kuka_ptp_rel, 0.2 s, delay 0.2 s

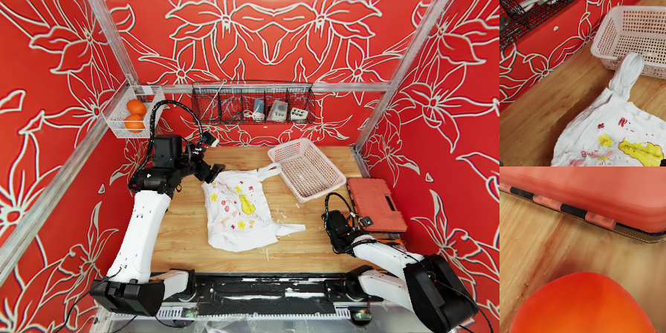R joints 21 66 16 -13 42 80, 233 -335 39, 56 -51 -66, -82 -45 -35, 70. L joints -5 71 84 -46 26 30, 342 199 359, 71 -51 -49, -66 -73 -20, 89. Camera -126 68 875, 64 1 -77, 0 -100 -1

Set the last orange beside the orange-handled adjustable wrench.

R: PTP_REL {A1 -0.31, A2 -0.06, A3 -0.16, A4 0.28, A5 -0.14, A6 -0.37}
R: GRIP(55.5)
L: PTP_REL {A1 0.06, A2 0.02, A3 -0.20, A4 0.23, A5 0.10, A6 -0.07}
L: GRIP(90.4)
